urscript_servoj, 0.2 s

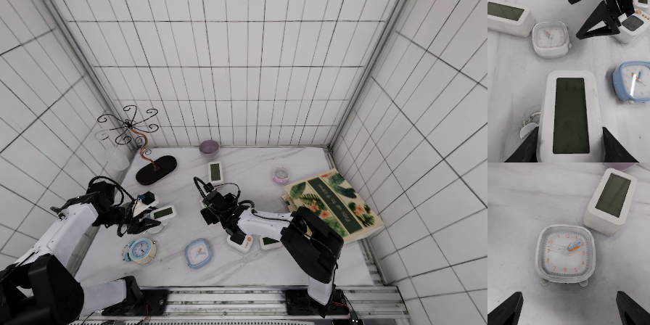R joints 54 107 64 -3 17 11, 327 55 80, 63 37 -68, 56 -82 8, 91. L joints 19 76 52 -61 44 81, 248 267 135, 28 -64 -71, -91 -42 2, 54. Camera -54 -59 800, 65 0 -76, 0 -100 0
servoj([0.9343, 1.8744, 1.1249, -0.0485, 0.2950, 0.1908]) # right
rq_move(4) # right
servoj([0.3290, 1.3340, 0.9094, -1.0602, 0.7703, 1.4206]) # left
rq_move(107) # left

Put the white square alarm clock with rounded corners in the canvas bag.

servoj([0.9202, 1.9063, 1.1645, -0.0838, 0.2420, 0.2473]) # right
rq_move(1) # right
rq_move(219) # left
